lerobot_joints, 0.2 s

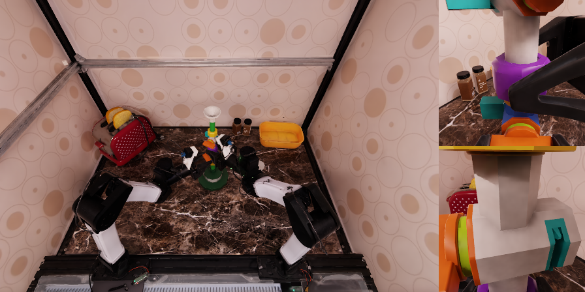R joints 32 93 47 42 -22 -3, 396 -33 233, 66 75 -5, 75 -66 1, 41. L joints -31 105 44 62 26 2, 378 -4 187, 56 -83 1, -83 -56 -3, 45. Camera -131 -52 878, 64 -1 -77, -1 -100 1
{"right_j1.pos": 32.2, "right_j2.pos": 92.6, "right_j3.pos": 47.1, "right_j4.pos": 42.2, "right_j5.pos": -21.9, "right_j6.pos": -2.6, "right_grip.pos": 46, "left_j1.pos": -31.4, "left_j2.pos": 104.8, "left_j3.pos": 43.5, "left_j4.pos": 61.5, "left_j5.pos": 25.5, "left_j6.pos": 1.9, "left_grip.pos": 51}

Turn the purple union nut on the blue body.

{"right_j1.pos": 30.4, "right_j2.pos": 93.0, "right_j3.pos": 47.6, "right_j4.pos": 42.0, "right_j5.pos": -26.0, "right_j6.pos": -2.3, "right_grip.pos": 37, "left_j1.pos": -31.2, "left_j2.pos": 104.2, "left_j3.pos": 44.5, "left_j4.pos": 58.8, "left_j5.pos": 25.7, "left_j6.pos": 0.6, "left_grip.pos": 38}
